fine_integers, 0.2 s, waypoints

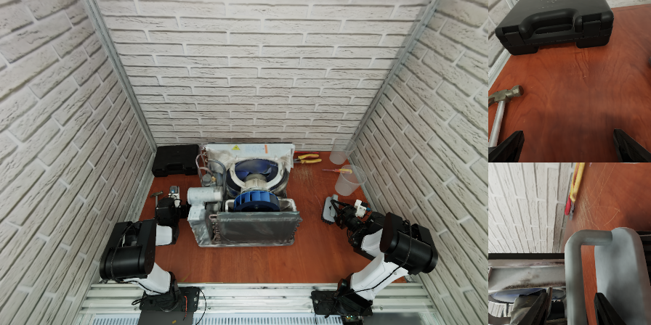R 350 -348 76, 87 45 -20, -12 -20 -97, 42. L 367 360 45, 85 18 -49, 13 -98 -15, 87. Camera -95 53 861, 66 0 -75, 2 -100 2
34989,-34797,7632,-16422,8679,-8586,4243,36697,35994,4546,-25609,-536,-14639,8740

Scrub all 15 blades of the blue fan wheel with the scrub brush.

31885,-36484,8979,-16533,8383,-8834,4348,36705,35996,4558,-25606,-537,-14643,8740
